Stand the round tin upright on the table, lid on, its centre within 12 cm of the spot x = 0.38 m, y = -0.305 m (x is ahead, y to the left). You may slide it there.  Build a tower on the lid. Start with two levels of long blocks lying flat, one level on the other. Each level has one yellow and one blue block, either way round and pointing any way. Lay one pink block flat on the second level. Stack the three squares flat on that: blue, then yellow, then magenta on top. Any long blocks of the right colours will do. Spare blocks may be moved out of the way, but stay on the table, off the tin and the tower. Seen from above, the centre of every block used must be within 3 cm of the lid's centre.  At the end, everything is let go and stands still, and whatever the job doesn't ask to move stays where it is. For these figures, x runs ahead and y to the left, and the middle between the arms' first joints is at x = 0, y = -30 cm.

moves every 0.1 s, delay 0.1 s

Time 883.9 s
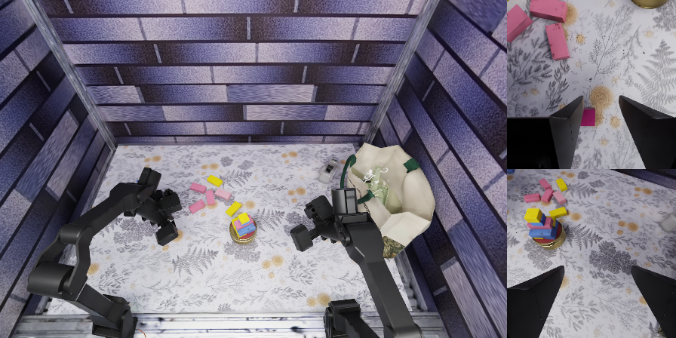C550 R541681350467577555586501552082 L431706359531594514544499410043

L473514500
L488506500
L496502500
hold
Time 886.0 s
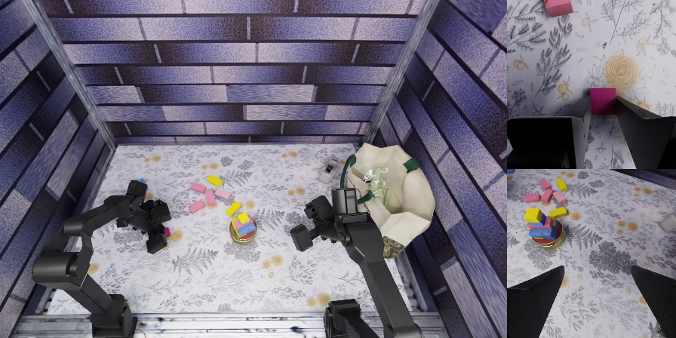C550 R541681350467577555586501552082 L422720359531594514542499409025

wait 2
L500488500
L500476500
L519467500
L537466499
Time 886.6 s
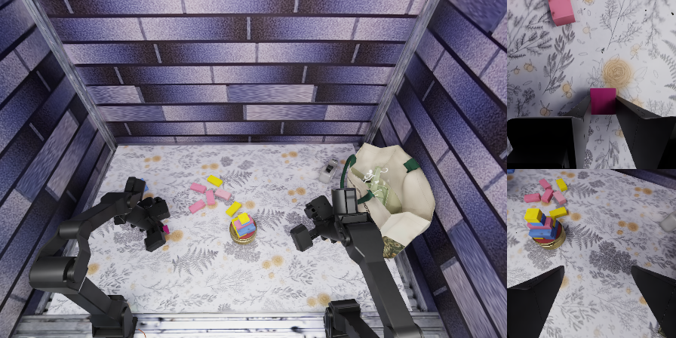C550 R541681350467577555586501552082 L423714359531594514542500409025

L554469499500499500500
L560473498500498499500
L564474498
L564474497500498500500
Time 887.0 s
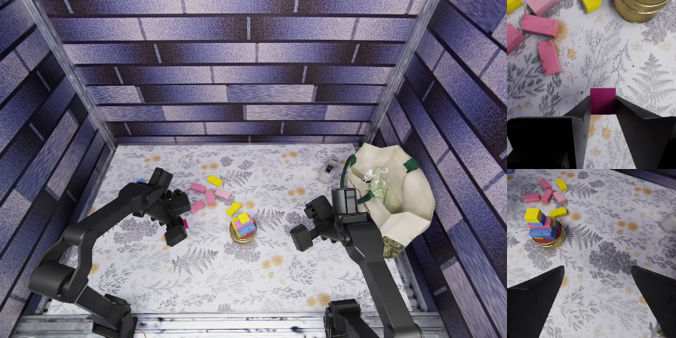C550 R541681350467577555586501552082 L444702358531594514543500410025

L564475497
L563475497500498500500
L560476498
L558476498500499499500
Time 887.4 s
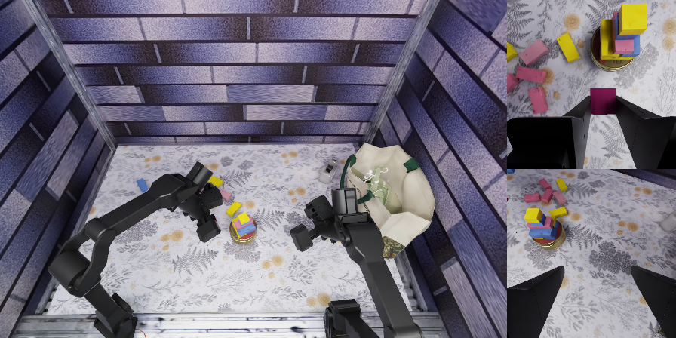C550 R541681350467577555586501552082 L469692357530594515544501410025

L544482498
L531487499
L515494500
L505498500
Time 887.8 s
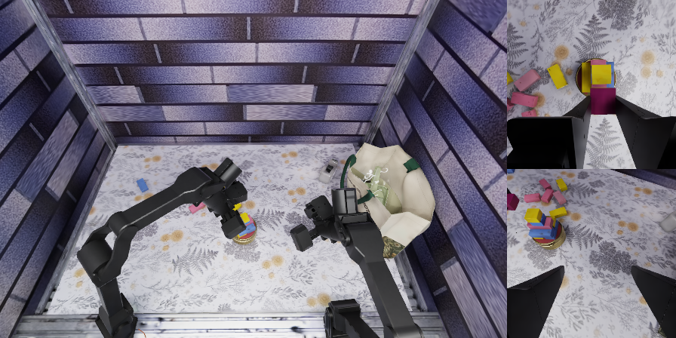C550 R541681350467577555586501552082 L485686356530594515545500411025

hold
hold
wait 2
L506501503
L512502506500499500500
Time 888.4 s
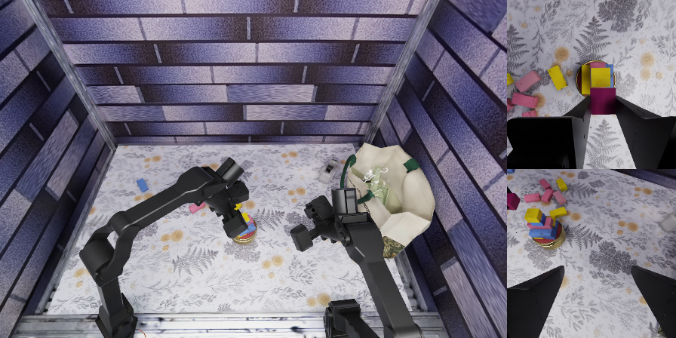C550 R541681350467577555586501552082 L486686357530594516545500411025

L516506508
L516509508
L511510505
L505510503
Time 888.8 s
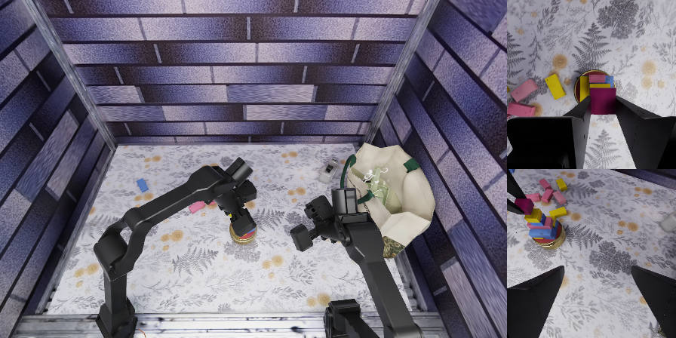C550 R541681350467577555586501552082 L492690359530594515546500411025

L501507501500500500519
L500503500500500500519
L499490500500500500512
L499480499
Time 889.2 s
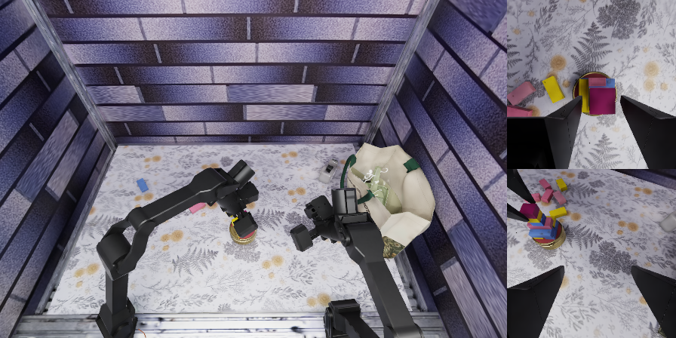C550 R541681350467577555586501552082 L493691359530594515546500411046

L488474488501500499513
L474474476501500497513
L464481468502500496523
L460488464503500495514
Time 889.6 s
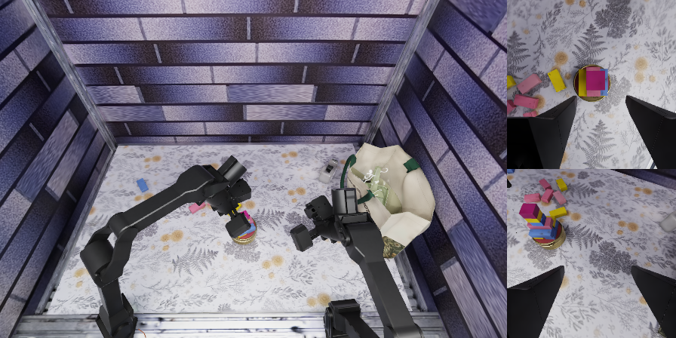C550 R541681350467577555586501552082 L484680352533593517546500411066

L469494471502500496516
L478496479501500497505
L490498490501500499504
L497499496
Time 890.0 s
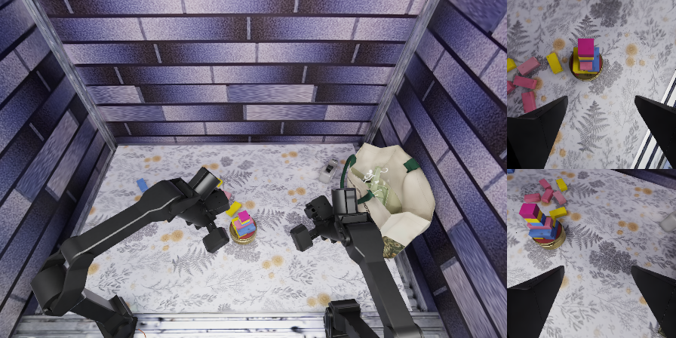C550 R541681350467577555586501552082 L475678343537591519546500411083

L500500500
hold
hold
hold
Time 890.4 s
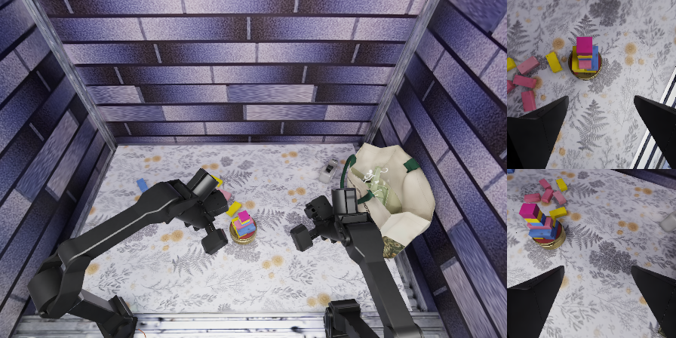C550 R541681350467577555586501552082 L475678343537591519546500411081

hold
hold
hold
hold
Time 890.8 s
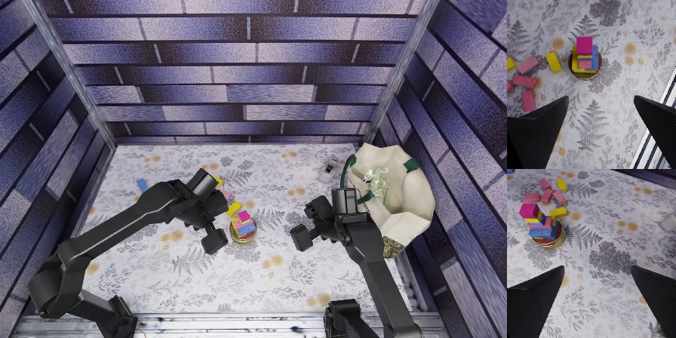C550 R541681350467577555586501552082 L475678343537591519546500411081

hold
hold
hold
hold
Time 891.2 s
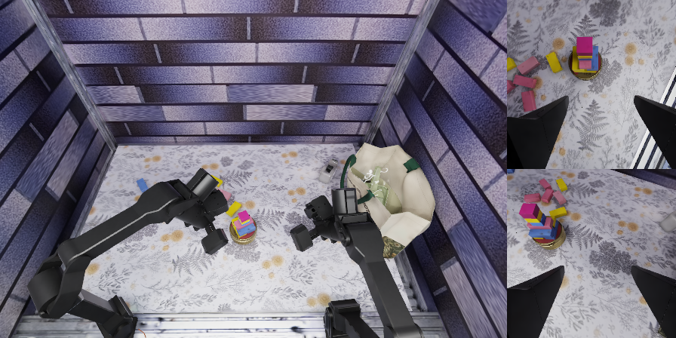C550 R541681350467577555586501552082 L475678343537591520546500411081

hold
hold
hold
hold
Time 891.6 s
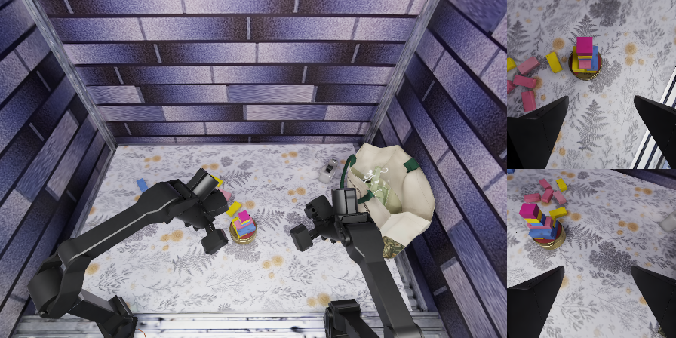C550 R541681350467577555586501552082 L475678343537591520546500411081

done
